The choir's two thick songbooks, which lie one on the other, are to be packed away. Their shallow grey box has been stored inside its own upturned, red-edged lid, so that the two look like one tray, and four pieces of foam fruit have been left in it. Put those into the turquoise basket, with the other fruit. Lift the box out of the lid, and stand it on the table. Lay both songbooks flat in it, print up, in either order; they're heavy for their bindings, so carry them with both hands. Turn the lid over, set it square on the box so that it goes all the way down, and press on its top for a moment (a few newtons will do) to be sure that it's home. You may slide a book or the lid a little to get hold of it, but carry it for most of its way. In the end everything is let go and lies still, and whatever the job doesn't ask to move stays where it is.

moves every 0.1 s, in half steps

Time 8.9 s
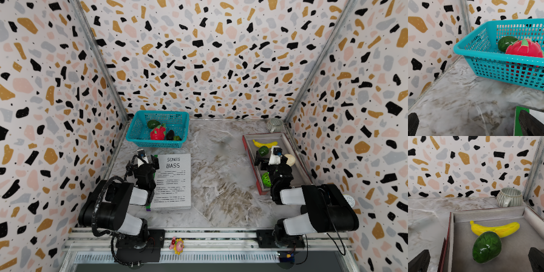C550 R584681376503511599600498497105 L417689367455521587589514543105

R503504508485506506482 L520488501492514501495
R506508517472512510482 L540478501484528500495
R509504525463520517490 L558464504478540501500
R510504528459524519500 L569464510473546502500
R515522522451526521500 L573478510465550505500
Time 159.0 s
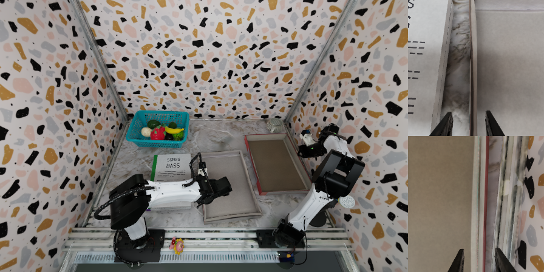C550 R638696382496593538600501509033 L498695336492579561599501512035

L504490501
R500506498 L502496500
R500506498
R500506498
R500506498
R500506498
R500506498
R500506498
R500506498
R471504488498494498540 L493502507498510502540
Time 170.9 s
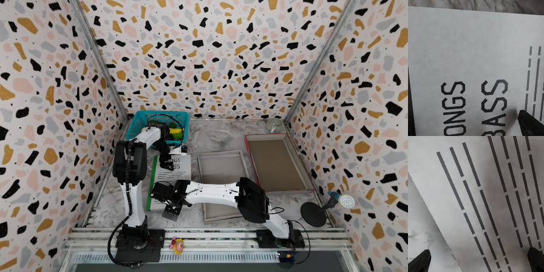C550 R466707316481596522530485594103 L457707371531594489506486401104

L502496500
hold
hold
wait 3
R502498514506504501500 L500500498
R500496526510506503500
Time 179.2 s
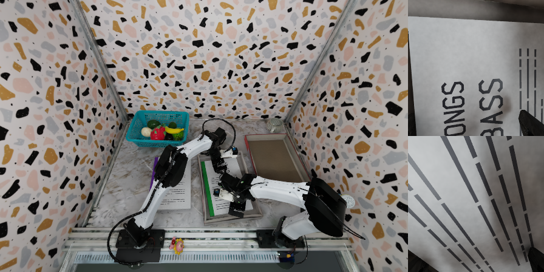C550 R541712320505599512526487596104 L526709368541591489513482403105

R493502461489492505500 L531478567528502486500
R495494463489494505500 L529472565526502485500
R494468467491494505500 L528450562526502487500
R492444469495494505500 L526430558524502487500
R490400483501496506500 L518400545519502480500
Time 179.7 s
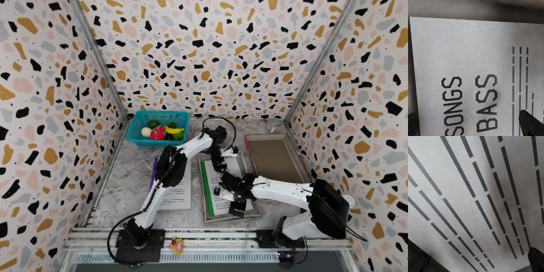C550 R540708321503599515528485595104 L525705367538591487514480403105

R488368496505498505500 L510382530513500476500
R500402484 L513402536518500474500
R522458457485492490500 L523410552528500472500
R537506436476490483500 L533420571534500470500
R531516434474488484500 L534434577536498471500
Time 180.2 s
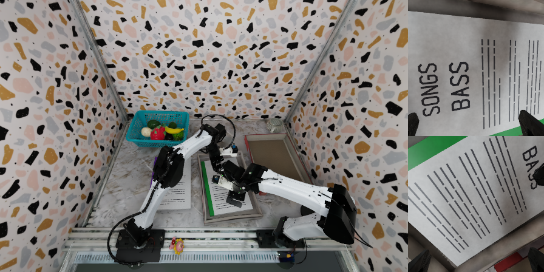C550 R536691327498597526532476592104 L523699361537590478513471405105

R525514439477488489500 L535444580538498473500
R520512440477488489500 L535446582538498473500
R520512444479490491500 L535448580538500473500
R516510454481492491500 L537452570536500475500
R515508468487494494500 L533466553529502480500
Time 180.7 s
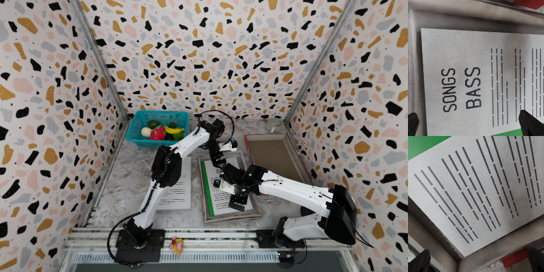C550 R538693322501598519529482594104 L524693367544589486513478403105

R509504481492496497500 L529482538522502485500
R503502490 L524496530516502490500
L519500521511502493500
L514502514509500495500
L509504509
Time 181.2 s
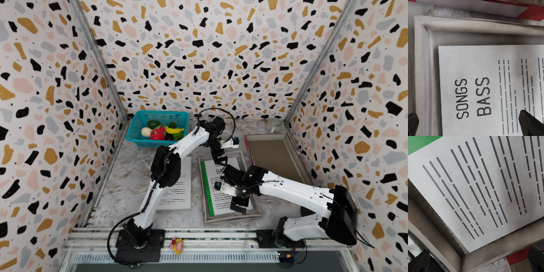C550 R539693319502599516527484595104 L527691371549587493511485402105

R499500504 L503508505
L498510500
L495512495
L493512493495500503500
L495508495
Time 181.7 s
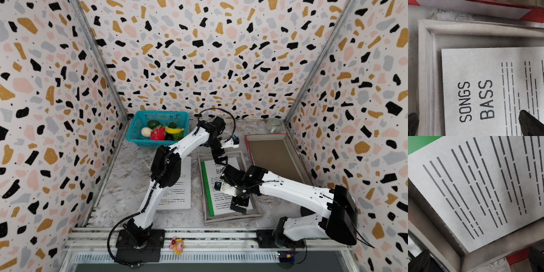C550 R539693319502599516527484595104 L528692372550587493511486402105

L496504497
L497502495
L497502495
L496502497
L498502498
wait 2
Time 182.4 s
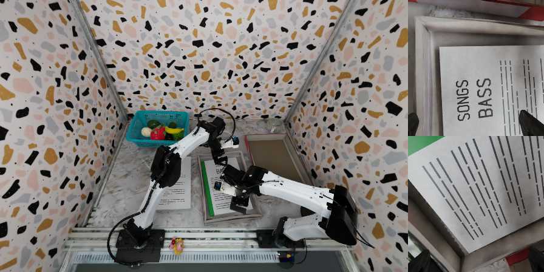C550 R539693320501599516527484595104 L527692371549587492511485402105

hold
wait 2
R472502498 L471502502502500502500
R446502499501500504500 L441504500503502505500
R423502500501502506500 L417506499505504507500
R408498506503504510500 L404496505509504505500
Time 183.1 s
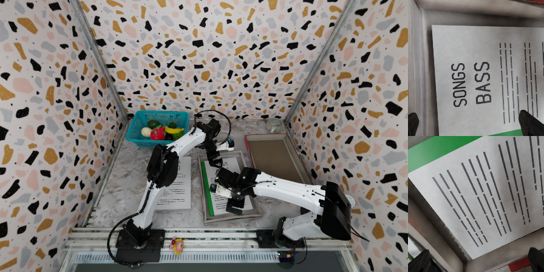C550 R533695318502599516524484596104 L519695369545589490511483402105

R404494507504506513500 L406486509514506504500
R404494507504508513500 L410488506514508504500
R404494505502508512500 L411496502514510504500
R404494505502508512500 L409502500511510506500
R406496505502506512500 L409504498511510506500
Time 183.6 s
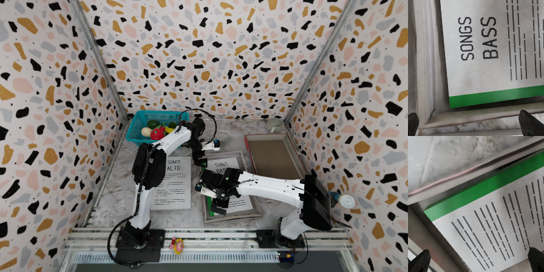C550 R517695319497598518525484595104 L500694370542591493509488401105

R407498503502506512500 L409504500511510506500
R407500503502506512500 L409506498509510505500
R407500503502506512500 L409506498509508505500
R409504502502506512500 L407512497509508507500
R411506502502506512500 L408518495507506507500
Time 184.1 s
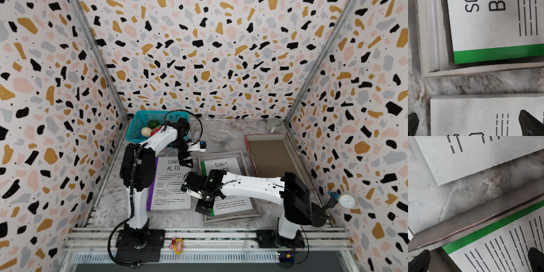C550 R501696318492598519526484595104 L482696370538592495507492401105

R413508500503506510500 L409520498507506507500
R417508501503506510500 L411524498507506507500
R423508502503506510500 L411526498507506507500
R429510500503506510500 L411526498507506507500
R423514500503506510500 L425536502507506507500
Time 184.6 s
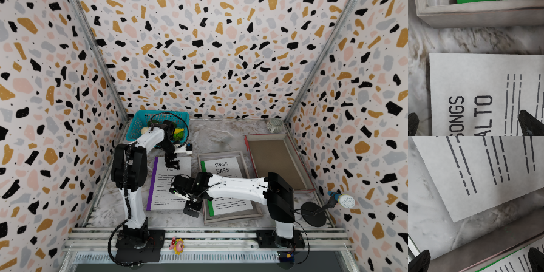C550 R488699318489597520527484595104 L464701371534594497507495400105

R413520498503504510500 L437546503509506507500
R409524498502504512500 L463546503507506507500
R417522499502504512500 L482540502503504506500
R431518501503506510500 L494532503501504504500
R449508503503506508500 L496530497
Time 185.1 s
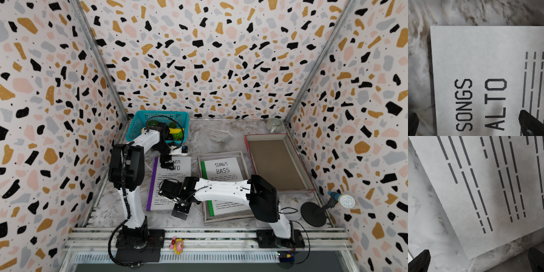C550 R476704317485597521528484595104 L458705374532595502505500400105

R453504502503504508500 L497532492
R460506500501504508500 L498534488492500503500
R458508500501504508500 L496536485492500503500
R460508500501504506500 L496536483490500503500
R462508501501504506500 L496536483490500503500
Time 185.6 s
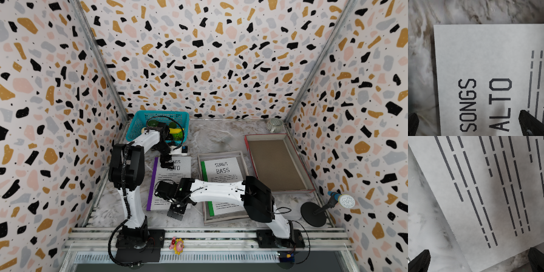C550 R471705317483596521529484594104 L458706374531595503505502400105

R462506499501504506500 L496536483490500501500
R466508499501504506500 L496534483490500501500
R468508500501502506500 L498534484490500501500
R474506500 L498532484490500501500
R476502501 L498532482490500501500
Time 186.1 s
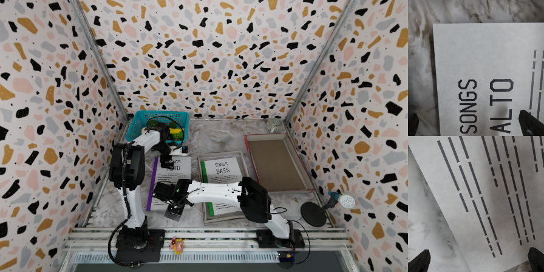C550 R469706316483596522529484594104 L458706375531595503505502400105

R475500503501504506500 L498530482490500501500
R478500501501504506500 L498530482490500501500
R480502501 L498526486490500501500
R480502501 L499516492494500501500
R482502502 L501506496
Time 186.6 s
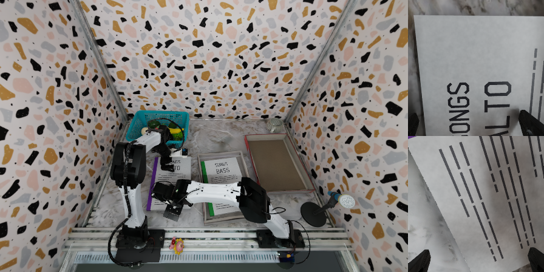C550 R467707317482596522530484594104 L458710373530595499505497400105

R488500500
R496498501
hold
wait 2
R500504502 L498504498494500499500
R498508502 L496510499488500498500
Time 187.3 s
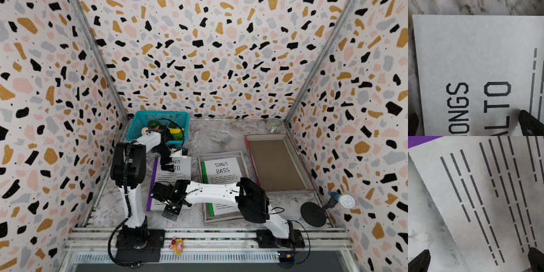C550 R466707317481595522531484594104 L458711372530595498505496400105

R500512502 L498510500488500498500
R501518504 L500506500490500499500
R503522505 L499504496494500499500
R506526503 L499504494
R508528503 L500506470484500500500
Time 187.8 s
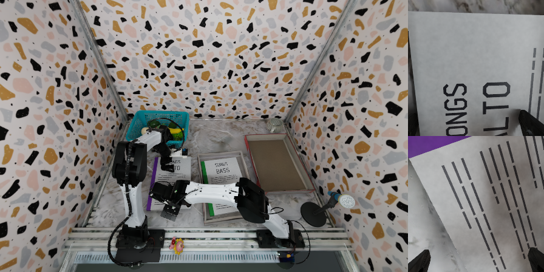C550 R464707317478595523532485594104 L458711372530595495505493400105

R510530501499498494500 L501508448476500499500
R514528502499498494500 L501508448476500499500
R514530502499498494500 L500508439472500500500
R514530502499498494500 L500506427466500499500
R514530500499498494500 L500506429466500499500
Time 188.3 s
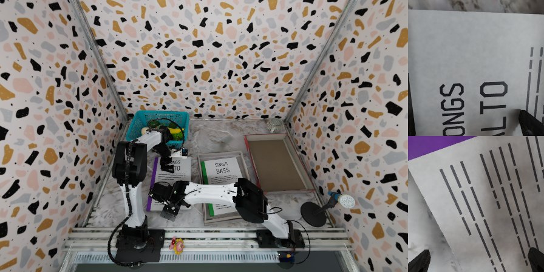C550 R463709317478595523532485594104 L458712370530595492505491401105

R516528500497498492500 L499506431468500500500
R518524498497498492500 L501504452476500499500
R516522498499498494500 L500502468482498498500
R516518500499498494500 L501500480486498498500
R516518500499498494500 L502500486488500498500
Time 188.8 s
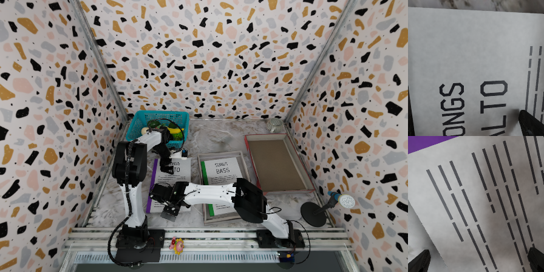C550 R464711317479595523531484594104 L457712369530595490505488401105

R514514500499498494500 L503498490490500499500
R510510499 L503498496494500497500
R508506501 L502494502
R506504501 L503494506498500498500
R504502501 L503494506
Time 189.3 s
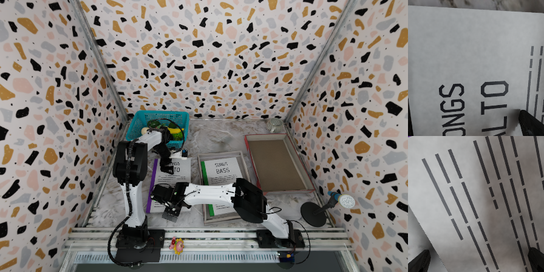C550 R465712317480595523530484594104 L457712369530595489505487401105

L503492508496500497500
L503492508
L503492508
L503492505
L503490505
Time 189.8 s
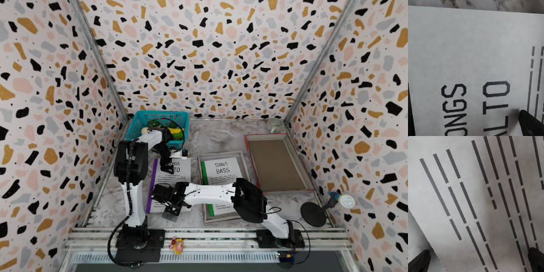C550 R465712317480595523530484594104 L457712369529595487505485401105

L503492506
L502496502
hold
hold
hold
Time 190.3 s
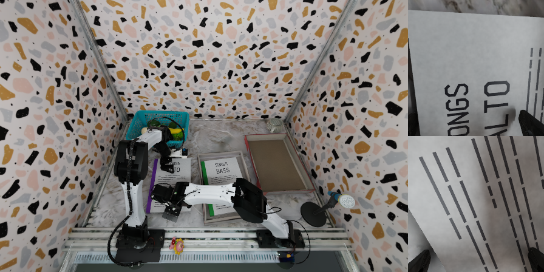C550 R465712317481596522530484594104 L458711370530594487504485401105

hold
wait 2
R499498510502502502500 L501500496
R499496520506504503500 L501502492496500499500
R499496520506504503500 L499502490
R497492524508504503500 L500502484494500501500
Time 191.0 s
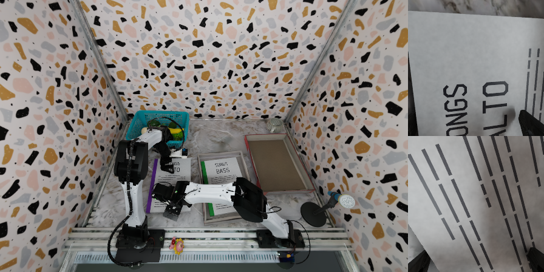C550 R466712319482596523531484594104 L458711369531594486504484401105

R495490524510504503500 L501502480492500501500
R492488525509504505500 L499502476492500501500
R490488527509504505500 L500502472490500501500
R490488529511506506500 L500504468488500500500
R490486531511506506500 L501504466488500500500
R490486531511506506500 L501504466488500500500
R490486531511506506500 L501504466488500500500
R490486531511506506500 L501504466488500500500
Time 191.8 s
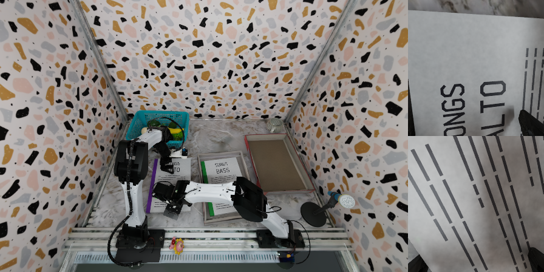C550 R466712320482595524532483593104 L458711369531594486504483401105

R490486531511506506500 L501504466488500500500
R490486531511506506500 L501502466488500500500
R490486531511506506500 L498500467488500502500
R490488531511504506500 L498498467488498502500
R490486529511504506500 L496498469488498502500
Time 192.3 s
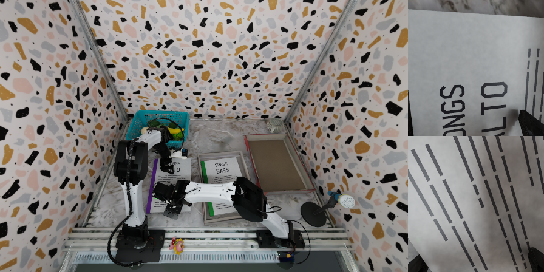C550 R466712320482595524532483593104 L458712369532594487504485401105

R490488529511504506500 L496498469488498502500
R490488527509506505500 L496498469485500504500
R490488527509506505500 L496498469485500504500
R490488527509506505500 L496496469485500504500
R491488525509506507500 L496496471485500504500
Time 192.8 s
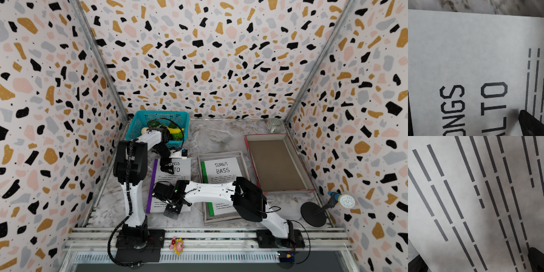C550 R466712320482595524531482593104 L458712369532594487504485401105

R491488525509506507500 L496496471485500504500
R491488525509506507500 L496496471485500504500
R491488525509506507500 L496496469485500504500
R491488525509506507500 L496496471485500504500
R491488525509506507500 L496496471485500504500
R491488525509506507500 L496496471485500504500
R491488525509506507500 L496496471485500504500
R491488525509506507500 L496496471485500504500
R498486528510506503500 L508496469486502498500
R506484531510506501500 L519494468487504492500
R505462537512508504500 L521476465485504492500
R504442543513510506500 L524456459483502492500
R517412541515510506500 L536424461483502492500
R527384540515510508500 L548392460483502492500
R545366539515510510500 L566370461483502490500
R535368539516508514500 L556392461485500490500
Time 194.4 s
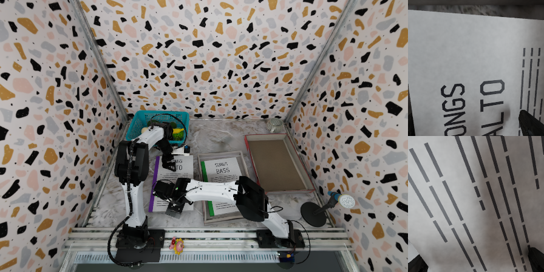C550 R470707321486596525530480593104 L463703370532594486503484401105

R542360532516508518500 L562392458486498488500
R561390527514506516500 L575412454481498489500
R583416526513506512500 L593422452479498489500
R589430526513506510500 L607432454482498487500
R581438527511506512500 L611446459482498483500
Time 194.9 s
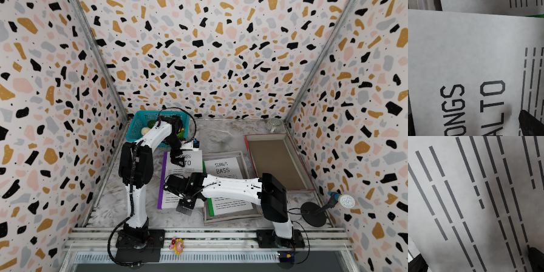C550 R484696320486596526530479593104 L475692369533593487502486401105

R571440526510506514500 L609456458480496481500
R567444525510508514500 L611462459479496479500
R567448523508508513500 L617466460479498477500
R567452523508508513500 L625466459479500475500
R567454523508508513500 L629466459481500473500
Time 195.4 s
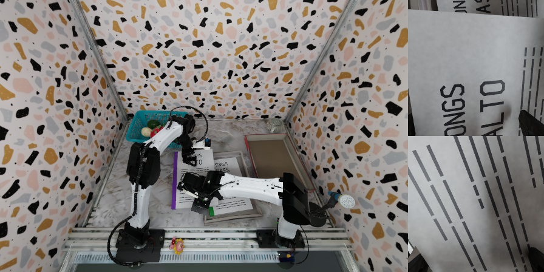C550 R499694320489596525528479594104 L490691369536592488504485401105

R569458524508506513500 L633464458482502469500
R570460522508506513500 L637462456482502467500
R566462521509506511500 L640460455480504467500
R564464521509506511500 L644456451481506465500
R562466519511504512500 L648454450483508463500
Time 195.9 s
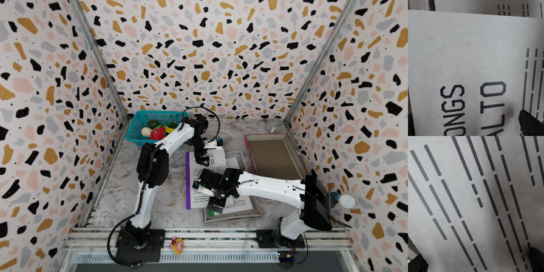C550 R516693321493597523528480594104 L506691370541591489505486401105

R560470518511504512500 L649452446483508463500
R534470517510504514500 L622450446483510465500
R532472519512504514500 L627446445483512463500
R536474519512502516500 L635444442483512461500
R526476520512502516500 L625444441483514463500
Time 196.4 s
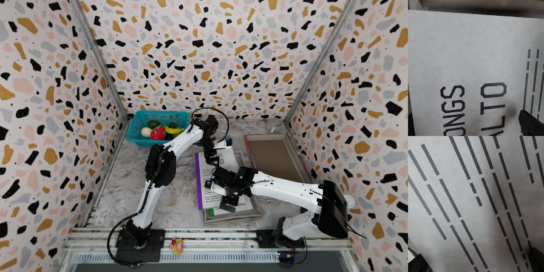C550 R529692321497598522528480594104 L518691370544589490507485401105

R528474518512502516500 L634442438483516461500
R528476518512500516500 L643438433484518457500
R514478518512500518500 L628438433483518459500
R522478515512498516500 L639434428484520457500
R500478516514498518500 L621432428485520460500
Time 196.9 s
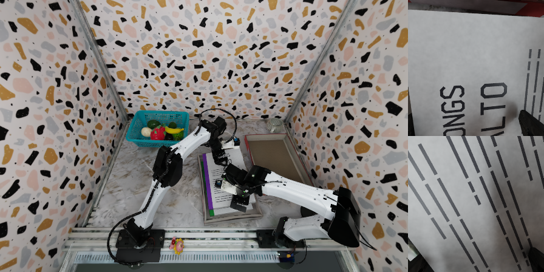C550 R540691322500598521529480594104 L528692371547588491508485401105

R487480518513498520500 L609432430485520460500
R494480517513498520500 L617430425485522460500
R487482520513498522500 L613430429485522460500
R481482518513500522500 L609430428487522460500
R470494514513500510500 L593442424486524454500
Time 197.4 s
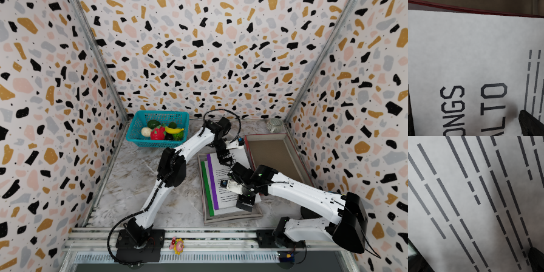C550 R546691322502598520528480594104 L533692371549587491509484402105

R466506515512500498500 L589450427487526446500
R460524515513502494500 L582464431489526448500
R457532522519502497500 L583448441495526447500
R442520528524504505500 L569424451501524450500
R431514529524504513500 L555412455503522452500
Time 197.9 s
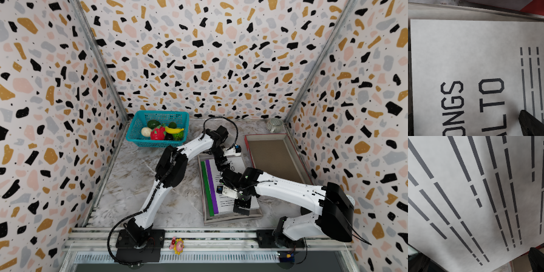C550 R545698319515598515523482596104 L532705367550585486508479403105

R425512530525506522500 L547422454500522460500
R423506532524506532500 L544428456498522467500
R440520524519504541500 L554456463498518484500
R456540514510502546500 L559486468496516497500
R471536490501500538500 L560482490505512497500
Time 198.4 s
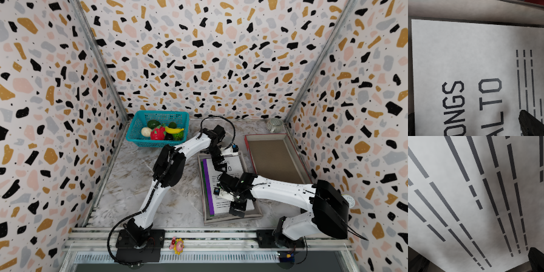C550 R542706319509598517527481594104 L529705368547587486509480402105

R474516470492494529500 L559480514516510490500
R481514451484490516500 L551478539524506485500
R491518432473488508500 L548474563532502484500
R490516438477490509500 L545478557528504486500
R490514444481492509500 L539480552526502487500
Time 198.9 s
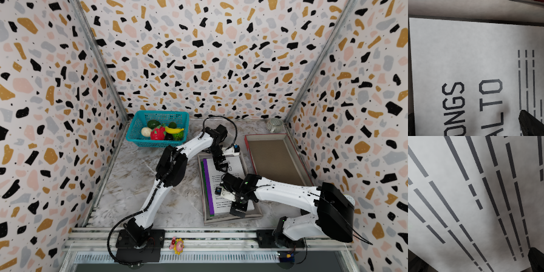C550 R542706319505598518528482594104 L529705368544588485509480402105

R489504446481492509500 L536474549524502487500
R489494448483494510500 L534468547524502487500
R488470452484494510500 L530448545522502487500
R488446456486494510500 L527428540520502485500
R486402470492496511500 L518398529515500480500
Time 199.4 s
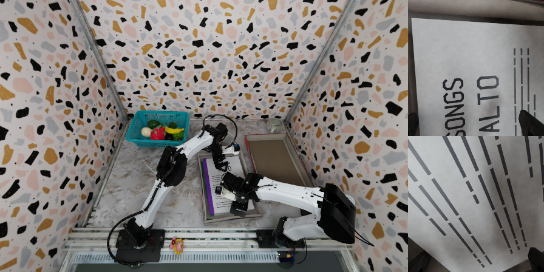C550 R541702320503598520529480593104 L527702368541590484510478403105

R484372484498498512500 L512376516509498475500
R496408469491498509500 L519392523514498472500
R518468442478494497500 L531402539524498471500
R529516421467490489500 L537414556532498470500
R523524420465488489500 L542428560534498470500
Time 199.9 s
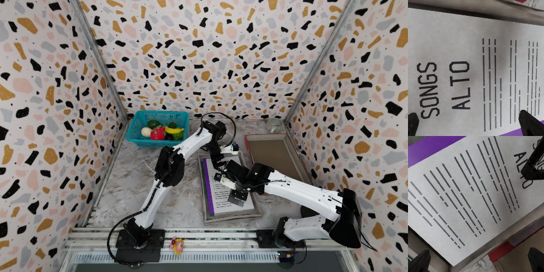C550 R538685327498595532534471589104 L524695361540588474510468406105

R517524424467488493500 L544432565534498470500
R512522425468488496500 L543432567536498471500
R510520431470490498500 L542438564534498470500
R506518440472492500500 L537454554530498476500
R502512454477496503500 L532472545525500481500
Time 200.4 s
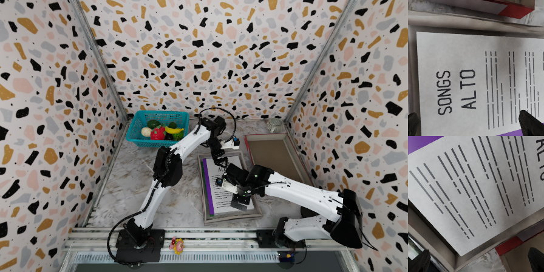C550 R540687321501597525531476592104 L526688366547586482509475404105

R498508467483498504500 L527490536518500486500
R495506477487498504500 L522498527514500490500
R494504487494498503500 L517500521509500493500
R495502495 L512502514507500495500
L507504507
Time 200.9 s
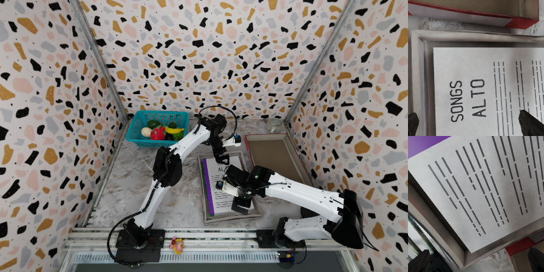C550 R540688317499598518530483594104 L529686369552585488508481402105

L504506503
R499500504 L500508498
R499500504 L499510496
R499500504 L497510495
R499500504 L497510495
R499500504 L497510495
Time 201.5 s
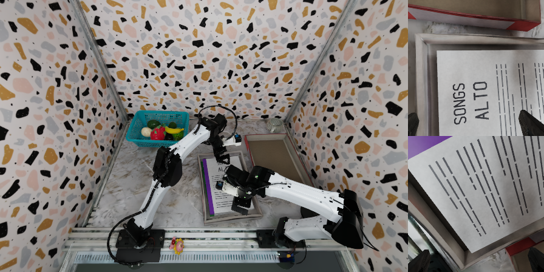C550 R540688317499598518530483594104 L530686370552585489508482402105

L497508495
L499506496
R499500504
hold
hold
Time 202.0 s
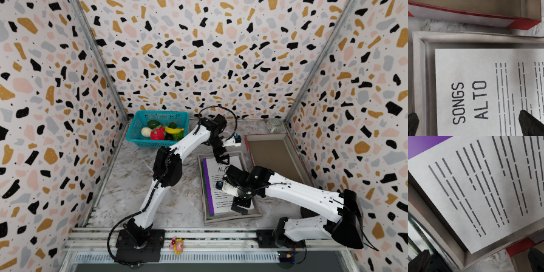C550 R540688318499598518530483594104 L530687370552585488508482402105

hold
hold
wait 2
R524500517501508504460 L499498510497490495483
R547502537503516506460 L497494520493480491483
R560502547503522508460 L498488528492474487491
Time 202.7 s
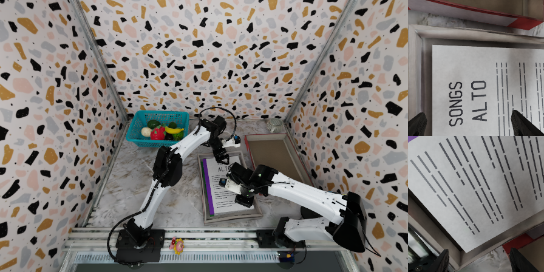C550 R545689321499598520537482591060 L529690370552585487513477403089

R560498549505520511471 L499470538495468479500
R556500548505518511481 L500454544497466475500
R552502546504516513495 L502448541500468474500
R552502548506516513500 L504446541500468472500
R553502552506516515500 L503450539498468471500
